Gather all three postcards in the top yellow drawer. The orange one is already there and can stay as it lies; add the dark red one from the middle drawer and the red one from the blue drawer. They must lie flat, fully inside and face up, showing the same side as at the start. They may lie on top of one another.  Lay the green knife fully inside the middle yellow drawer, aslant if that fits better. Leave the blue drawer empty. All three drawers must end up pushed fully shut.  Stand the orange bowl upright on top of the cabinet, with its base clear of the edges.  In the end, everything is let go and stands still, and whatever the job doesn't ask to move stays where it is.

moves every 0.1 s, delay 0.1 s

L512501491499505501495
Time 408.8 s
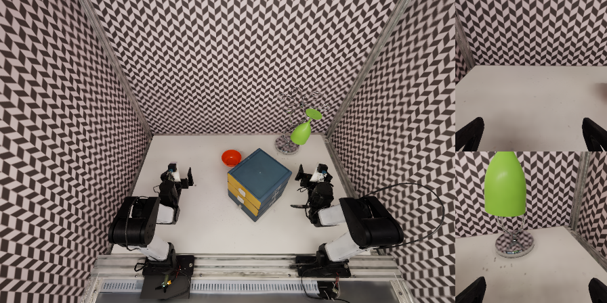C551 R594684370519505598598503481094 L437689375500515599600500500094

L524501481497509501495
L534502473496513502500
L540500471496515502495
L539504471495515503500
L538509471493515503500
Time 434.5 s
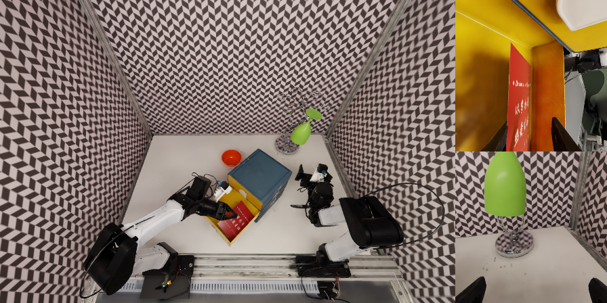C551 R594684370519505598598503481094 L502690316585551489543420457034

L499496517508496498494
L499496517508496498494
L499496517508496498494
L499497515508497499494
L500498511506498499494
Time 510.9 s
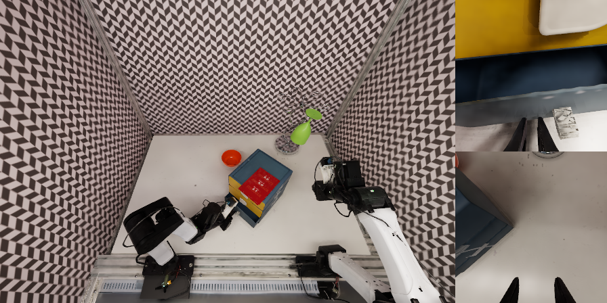C551 R583667334494582557600502508030 L503717333567552553563500422010

L507483514509497491500
L506482514509497491500
L506484514508497491500
L506487513508497492500
L505489512508497492500
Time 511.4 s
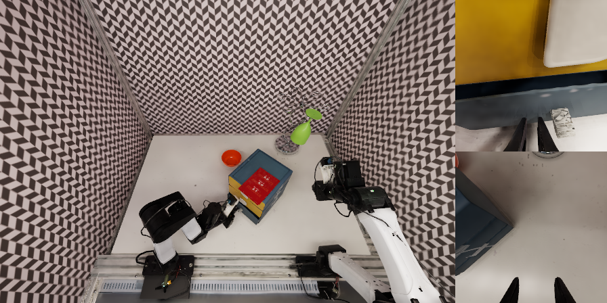C551 R583667334494582557600502508030 L506715336569545556563500422010

L503487510507497493500
L501487508506497495500
L499487506505497496500
L498489505504497497500
L498491504503497497500
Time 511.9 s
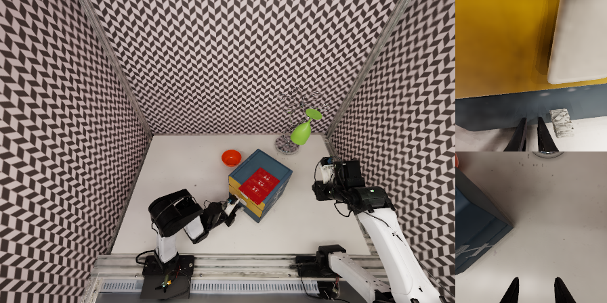C551 R583667334494582557600502508030 L507715337571540558563500423010

L497491504503497497500
L497491504503497498500
L498492503503498498500
L498494502503499498500
L499495501
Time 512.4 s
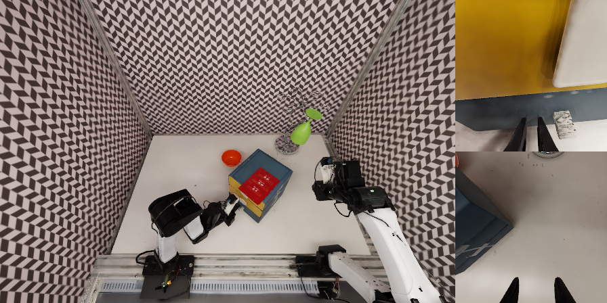C551 R583667334494582557600502508030 L507714338570539560565500424010

L500497501
hold
hold
hold
L494500493497500503500
L488500485495500505500
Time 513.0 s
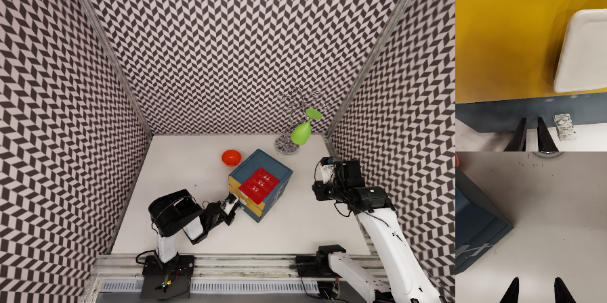C551 R583667334494582557600502508030 L507712339570536561565500424010

L484496477494501506518
L482500471493501508518
L485501471492501509525
L489500472491501510515
L494492479492498509514
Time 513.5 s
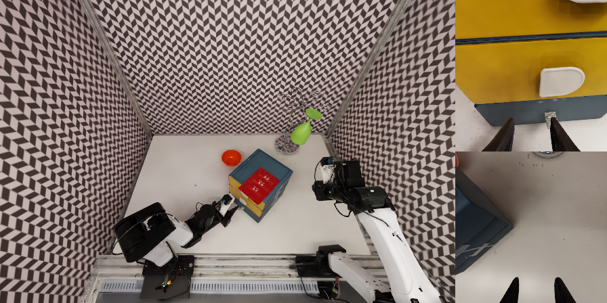C551 R583667334494582557600502508030 L503698333572531562565501424041

L497488484492496508507
L501479488493495508511
L503472492494493507508
L504471494496493506511
L504474496497493506507
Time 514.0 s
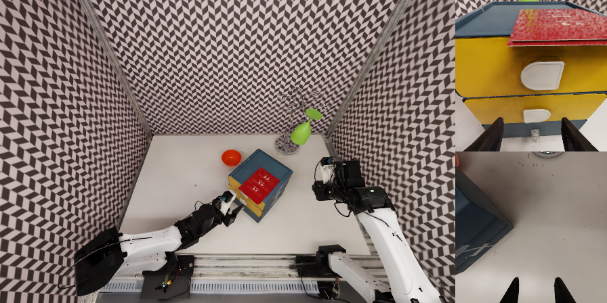C551 R583667334494582557600502508030 L506678329571526566568498427057

L504492502497494507500
L505504505498496506500
L506511506499497504500
L506511505500499503500
L507504504501500500496
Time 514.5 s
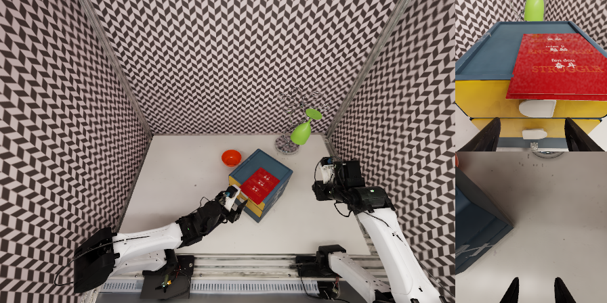C551 R583667334494582557600502508030 L508675331567527569572500431061

L507501504502500499500
L508503505502500500500
L508505505502501500500
L506504505
L504503503
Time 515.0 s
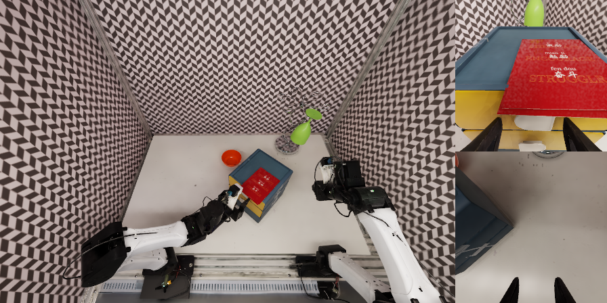C551 R583667334494582557600502508030 L511674333567523571573499431058

L503504500
L503506498500501503500
L502508498500501504500
L502509498499502504500
L502508497499502504500
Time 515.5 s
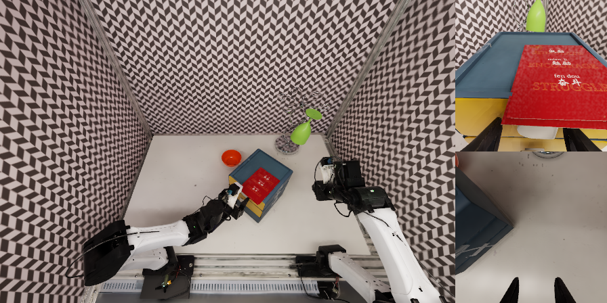C551 R583667334494582557600502508030 L511673334567520571573499432058

L501506497499501503500
L501506498
L500505498
L500503499
hold
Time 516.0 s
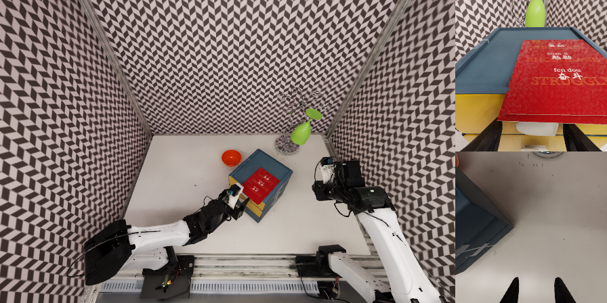C551 R583667334494582557600502508030 L511675334567523571573501431058

hold
hold
L501498499
L501498500
L501498500
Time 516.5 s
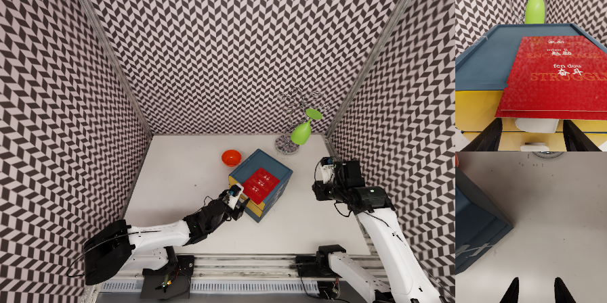C551 R583667334494582557600502508030 L511676334567524571572501431058

L500498500
L500498501
L500498501
L500498501
L500498501
L500498500
L500498501
L500498501
L500498500
L500498499
L501498498
L501498498500500499495
L500498499500500499495
L500498500500500499492
L500498500500500499492
L500498500500500499492
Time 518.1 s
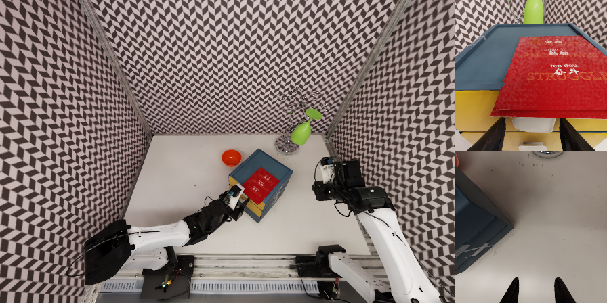C551 R583667334494582557600502508030 L512676333567524570572501431049

L500499500500500499492
L500499500500500499492
L500499500500500499492
L499499500500500500492
L499499500500499500492
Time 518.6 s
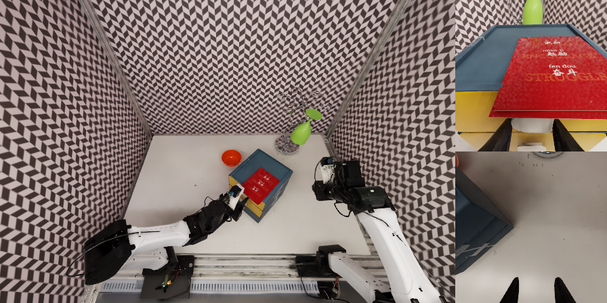C551 R583667334494582557600502508030 L512675333568523570572501430038

L499499500500499500495
L499499500500499500495
L492499493500499500506
L486499486
L482500483498499502500
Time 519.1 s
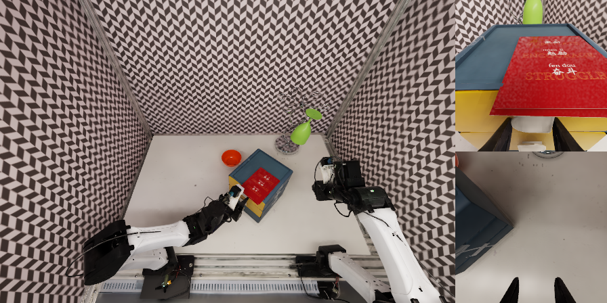C551 R583667334494582557600502508030 L511675332567524570572501430038

L483500484496499504500
L486501487494500506500
L487503488492499507500
L487503488491499509500
L487501487490499509500
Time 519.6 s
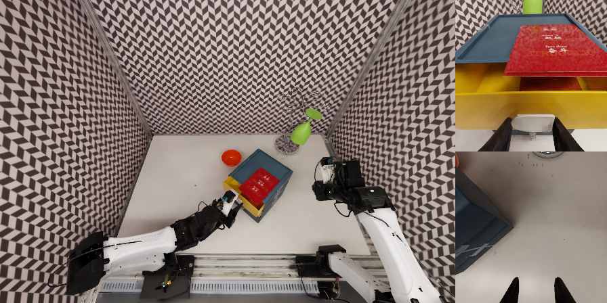C551 R583667334494582557600502508030 L504675325566532568572501430038

L485502485490499510500
L484502484489499510500
L483502484489499511500
L482503483488499511500
L481504482487499512500
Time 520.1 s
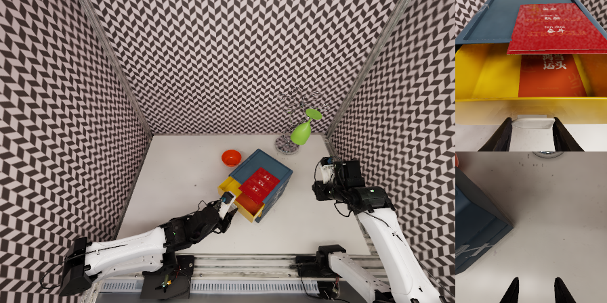C551 R583667334494582557600502508030 L500675320561546564572501430038

L480504480487499512500
L478504479486499513500
L476505478485499513500
L474506476484499514500
L474507475484499515500
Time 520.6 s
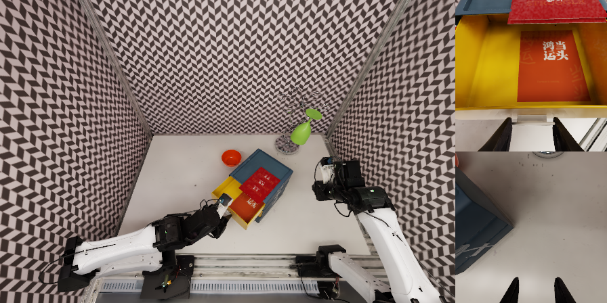C551 R583667334494582557600502508030 L493674313553564555571501430038

L478508480487499512500
L480510482488498512500
L481511483488498511500
L482508484489498510500
L484505486490498508500
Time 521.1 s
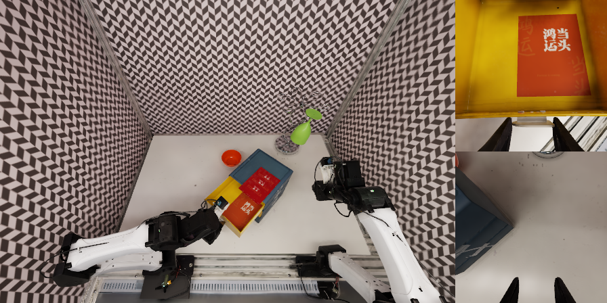C551 R583667334494582557600502508030 L487674306546576547571501429038

L486506488491498508500
L487506489493498506500
L487506489494498505500
L487506489495498504500
L487506489496499504500
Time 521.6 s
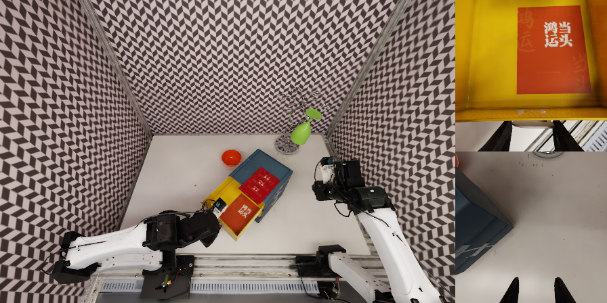C551 R583667334494582557600502508030 L484674304542579544571501430038

L489506492496499504500
L491506494496499503500
L493506496497499503515
L494506496497498503515
L494506496497499504510
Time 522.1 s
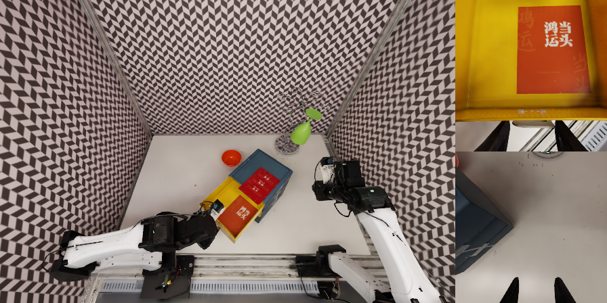C551 R583667334494582557600502508030 L483674302543579544572499431052

L494507496497500505500
L495507497498500505500
L496505498498500504500
L498503499
hold
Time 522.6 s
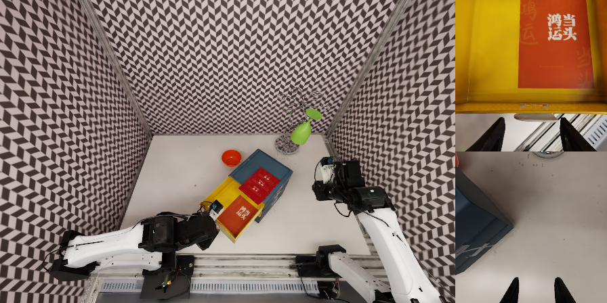C551 R583667334494582557600502508030 L481675301540582542572500431052

hold
hold
hold
L496488495502508500500
L491477489504516500500
L493471491508522500500
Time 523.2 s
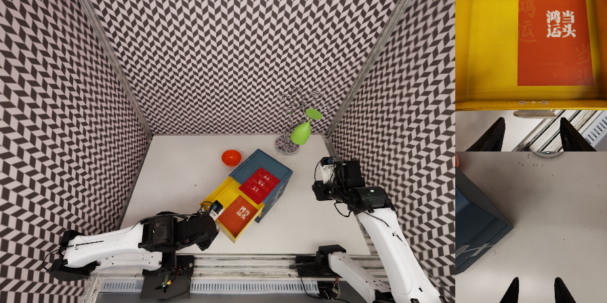C551 R583667334494582557600502508030 L481673301541582540569501428052

L497472495511525501500
L501478500513526503500
L505481502515527504500
L506479503516527503495
L509475502516528501495
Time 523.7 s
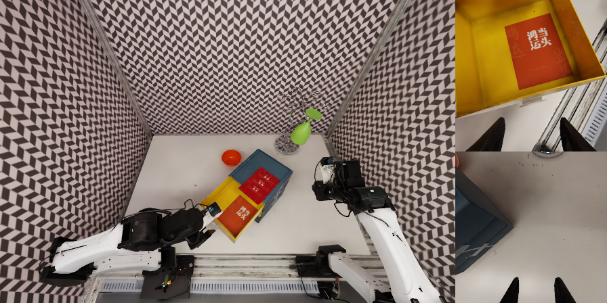C551 R583667334494582557600502508030 L480663300552577538546512412051

L512473503517528500494
L514474504518528499500
L518481506521525500500
L521486508524522500500
L524489510526519500500
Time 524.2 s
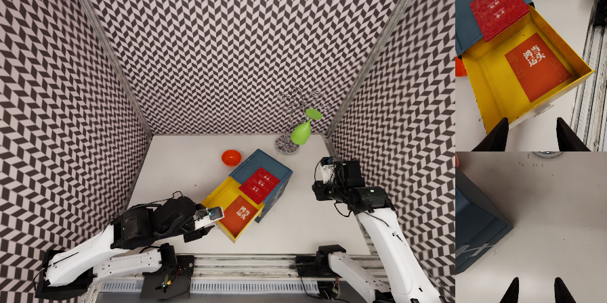C551 R583667334494582557600502508030 L483655302561570537521531407045

L524493512528517500500
L523494514529515501500
L522492516529514500500
L522489517530513499500
L523489517530513498500
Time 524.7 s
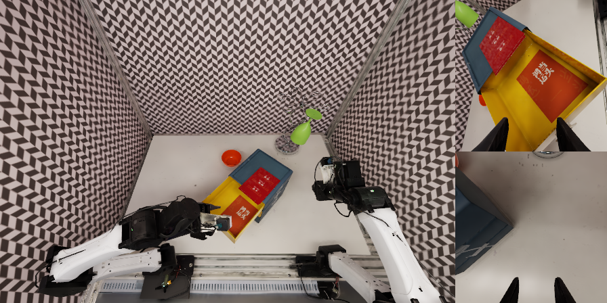C551 R583667334494582557600502508030 L490654306567560544502558418045

L523489516530513498500
L523487516530513498500
L523486516530513498500
L522485517530513497500
L522485516530513497495
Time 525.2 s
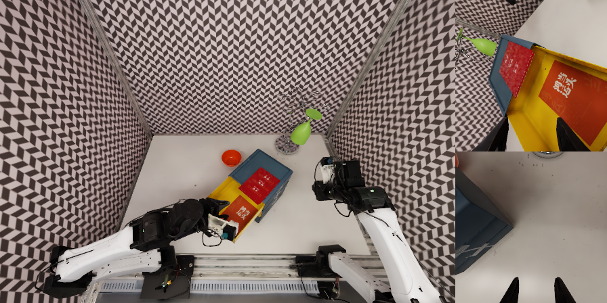C551 R583667334494582557600502508030 L496654310573548549489578439045

L522486514530514497495
L523485512530515497500
L524486511529515498500
L525493513525513497500
L525500514520510496500
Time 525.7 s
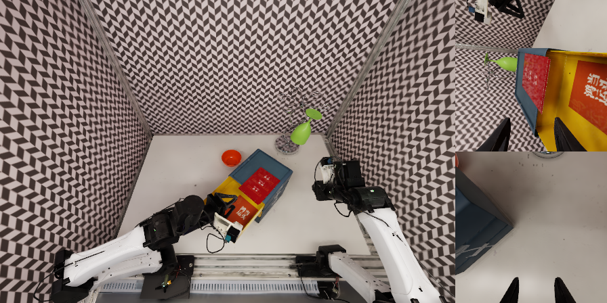C551 R583667334494582557600502508030 L504652316580532550481594471041

L521509514514507495500
L517510511510505495500
L513507508508504494500
L509498504506503493500
L506497503505502493500
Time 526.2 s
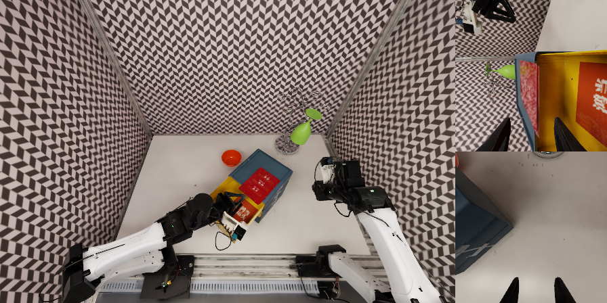C551 R583667334494582557600502508030 L510660321582529549478595480041

L504500503504502494500
L503506503503501496500
L503508503503501497500
L503507502503501497500
L502506502503501497500
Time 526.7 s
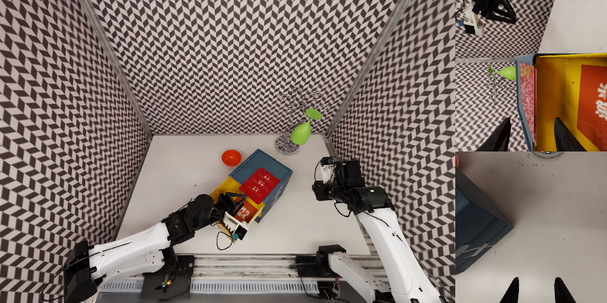C551 R583667334494582557600502508030 L511663321583527549480596481041

L502506502503501497500
L501503501502501497500
L501501501502501497500
L500499501502501497500
L500499501502501497500
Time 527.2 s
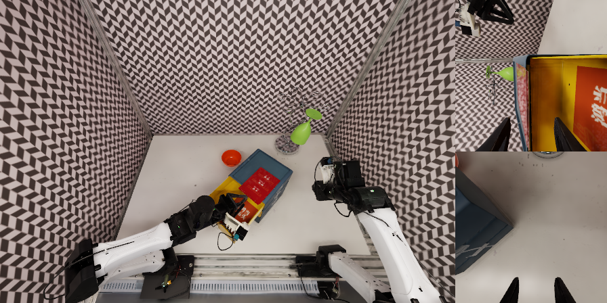C551 R583667334494582557600502508030 L512664322584526548480596482041

L499500501502500498500
hold
hold
hold
L500498500
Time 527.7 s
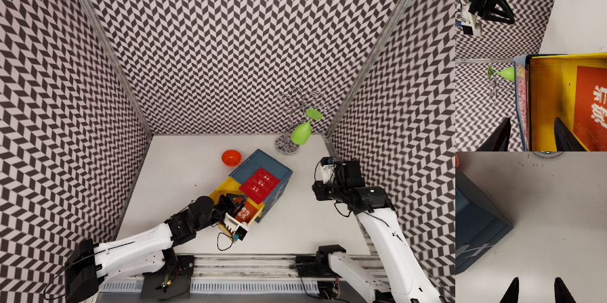C551 R583667334494582557600502508030 L511665322584525549482597483041

hold
hold
hold
hold
L506501506
L511501513
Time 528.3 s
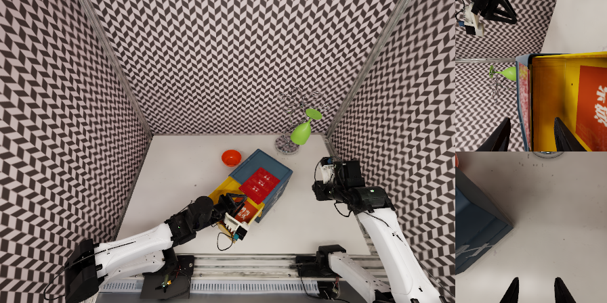C551 R583667334494582557600502508030 L512664322584523549483597484041

L515501517
L515494517
L514485513502500496500
L513481511503500495500
L510483508502500496500
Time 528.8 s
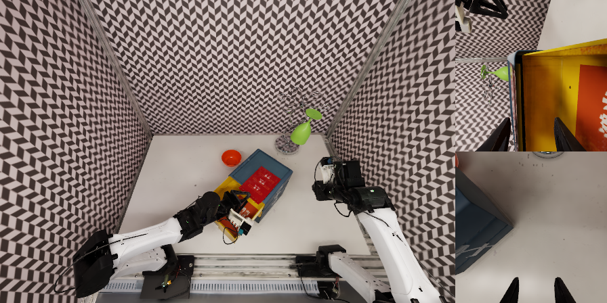C551 R583667334494582557600502508030 L516668327583526549480596482041

L507484507501500497500
L504479505501500498495
L503475504501500498495
L503474503500500499494
L502475502500500500494
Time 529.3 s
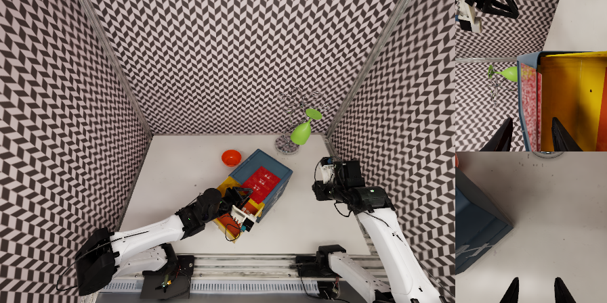C551 R583667334494582557600502508030 L518662329584523549483597483035

L501482502500500500494
L500489501499500501494
L500497500499500501494
L500499500499500501494
L500497501500500500494
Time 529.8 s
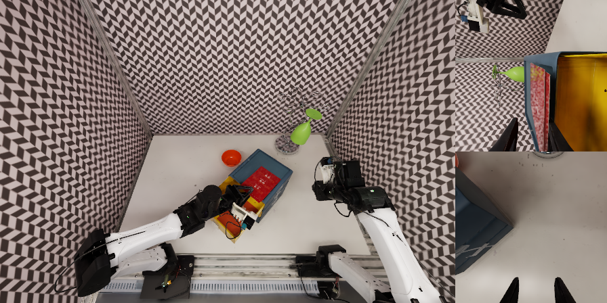C551 R583667334494582557600502508030 L518659329584523549483597483025

L500496501500500500494
L500497500500500500494
L500496501500500500494
L500497501500500500494
L500496500500500500494
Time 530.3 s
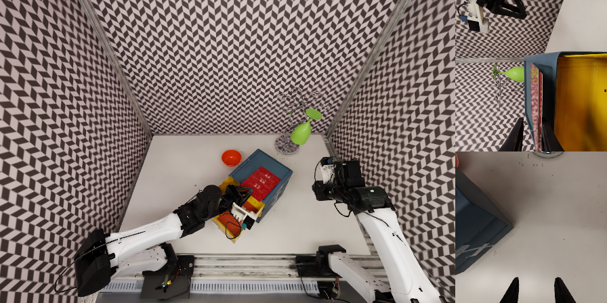C551 R583667334494582557600502508030 L518659329584523549483597483014

L500496501500500500495
L500496501500500500495
L500496501500500500495
L500496500500500499495
L500497500
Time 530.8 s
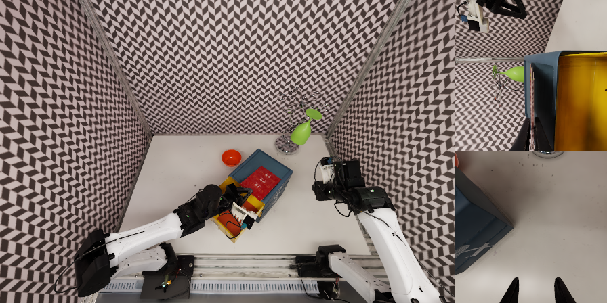C551 R583667334494582557600502508030 L518658329584523549483597483003

hold
hold
hold
L500500500500500500507
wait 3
L498489497
L495479494
L484474486499501501500
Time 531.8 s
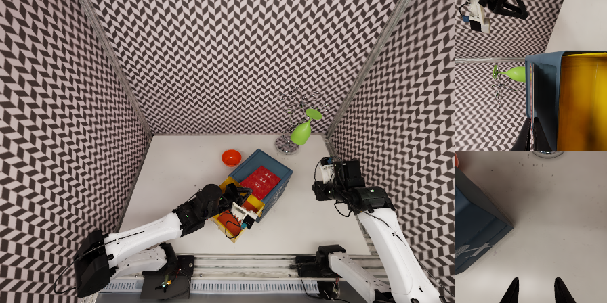C551 R583667334494582557600502508030 L517656329584523549483597483003

L475476479498501502500
L468489473495501505500
L466500471493501507500
L471509475492500509500
L471512475491500509500
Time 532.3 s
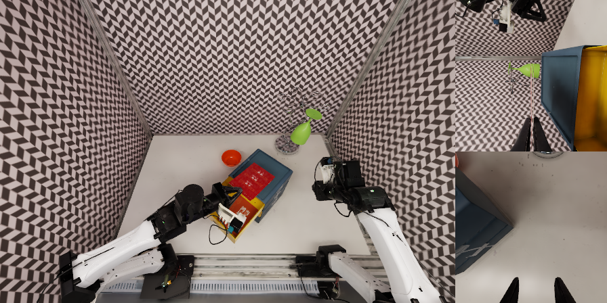C551 R583667334494582557600502508030 L505644320584522549484597484003

L470511474491500509500
L471509477492500508500
L469507476492499508500
L467506476492499509500
L472510479492499509500
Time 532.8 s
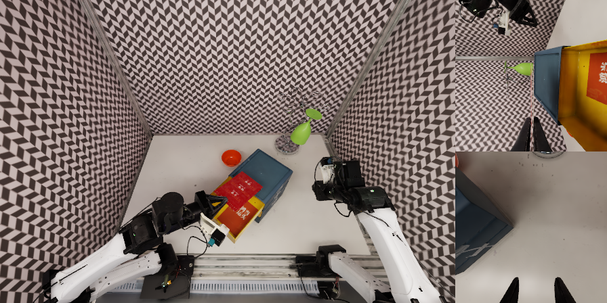C551 R583667334494582557600502508030 L492641310584528546480596479003

L480521487489499512500
L489532494485499515500
L500541503482499518500
L508545509481500519500
L516541515484501515500
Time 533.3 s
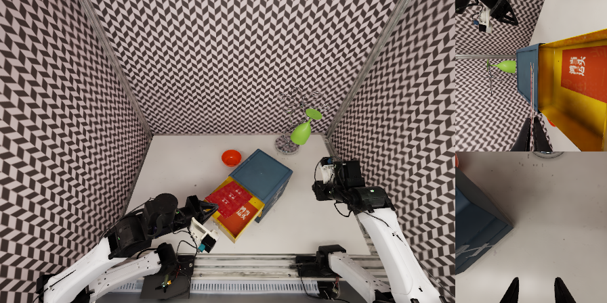C551 R583667334494582557600502508030 L488648309577547543466588465003

L521534518488501511500
L523523518492502506500
L525515519496503503500
L521506517
L518501513501503498500
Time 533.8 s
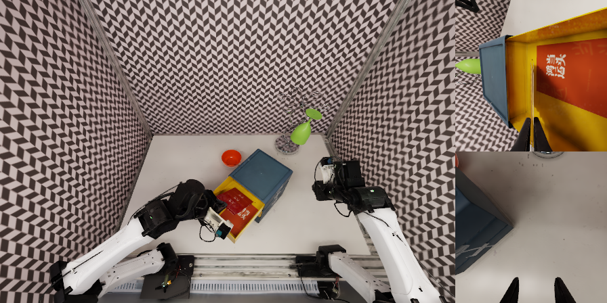C551 R583667334494582557600502508030 L495660316570562536456576453003

L514498509502502497500
L511497507503502497500
L510500507501502499514
L510504507499502501505
L510506508498502503500
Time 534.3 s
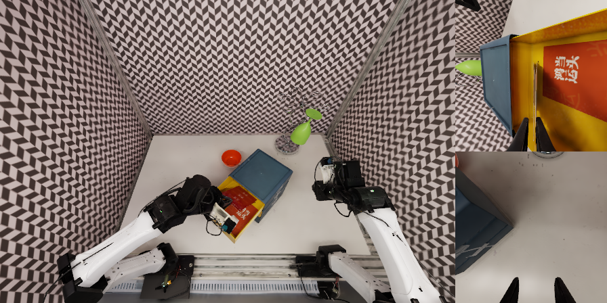C551 R583667334494582557600502508030 L499661320570562535456577453011

L511506508497502503500
L508509505493502507516
L504513501488502511517
L500518496484502515521
L495524492481502518512
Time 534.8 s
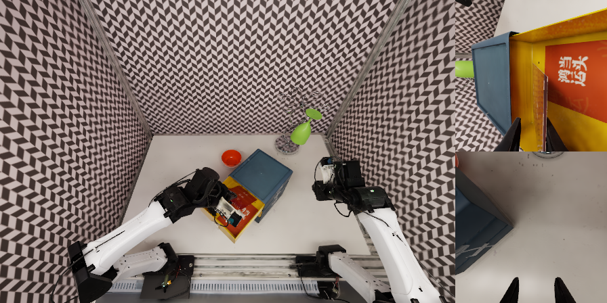C551 R583667334494582557600502508030 L502661324565570530450569448027

L493530490478501520517
L491533489477501521512
L491534488477501521517
L490533487477501520511
L491525487482501515506
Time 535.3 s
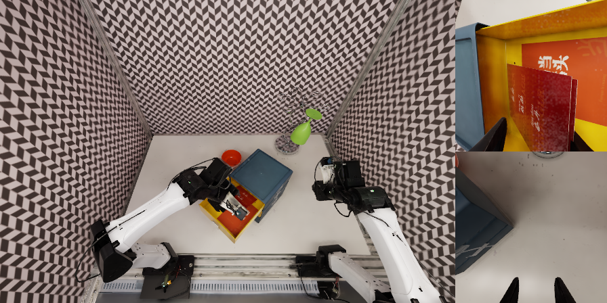C551 R583667334494582557600502508030 L502670324548587512437543435054

L488520485486501512500
L487515483489501509500
L488512483490501508500
L489510484491501507500
L490510485492501506500
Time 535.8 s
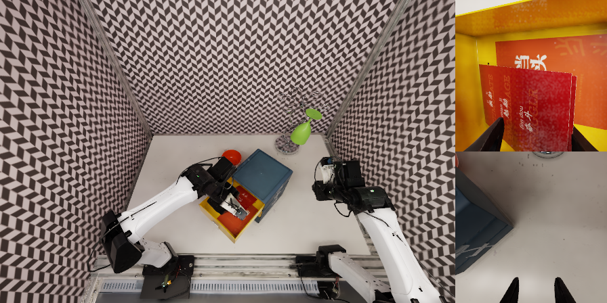C551 R583667334494582557600502508030 L500673321540592504434531432054

L490510485492501505500
L490509485493501505500
L491509486493500505500
L492508488494500504500
L493508489494500504500
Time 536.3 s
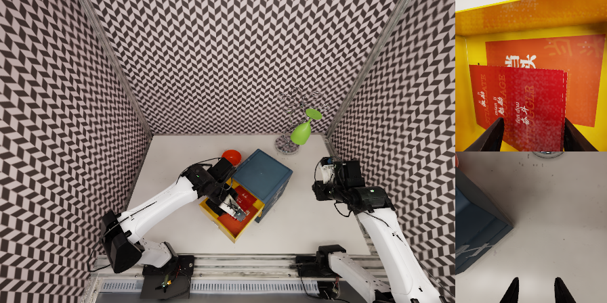C551 R583667334494582557600502508030 L498674320538593501433528431054

L494508489495501503500
L494507489495501503500
L494507489495501503500
L494507490495501503500
L496506492496500502500
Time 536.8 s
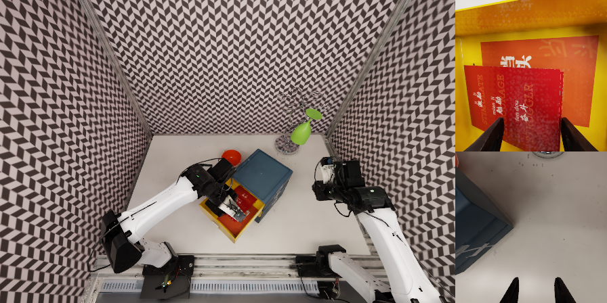C551 R583667334494582557600502508030 L497675318536593499433525430054

L497504495
L499502498
hold
hold
hold
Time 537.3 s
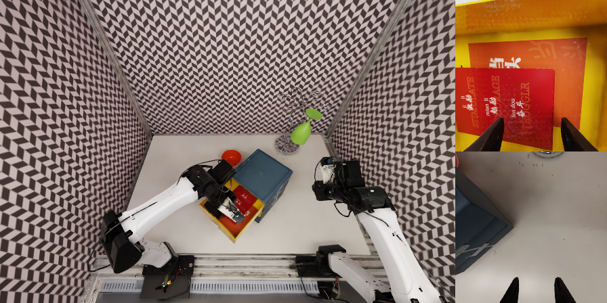C551 R583667334494582557600502508030 L496676317535594496433522430054

L498476498503500498495
L495453495506500496495
L490438490509499493494
L484436484510497493494
L473461474508495497494
L468482471507492500494
